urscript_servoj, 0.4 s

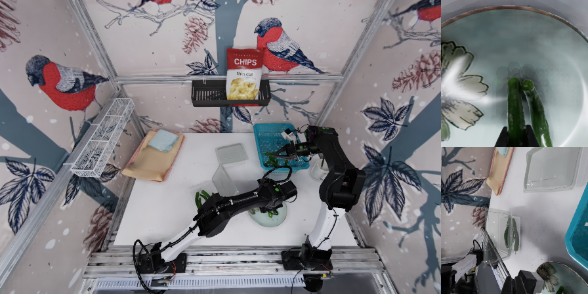R joints -8 117 109 -86 -62 -21, 398 -212 225, 10 89 -45, 22 -46 -86, 0. L joints -67 143 129 -65 -9 -80, 225 -173 43, 22 -12 -97, 21 -96 16, 15. Camera -107 60 898, 64 -1 -77, -2 -100 0
servoj([-0.1416, 2.0469, 1.9022, -1.4983, -1.0782, -0.3617]) # right
rq_move(255) # right
servoj([-1.1735, 2.4883, 2.2572, -1.1342, -0.1538, -1.3888]) # left
rq_move(216) # left

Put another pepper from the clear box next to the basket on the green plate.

servoj([-1.1835, 2.4848, 2.2635, -1.1631, -0.1803, -1.4132]) # left
rq_move(197) # left
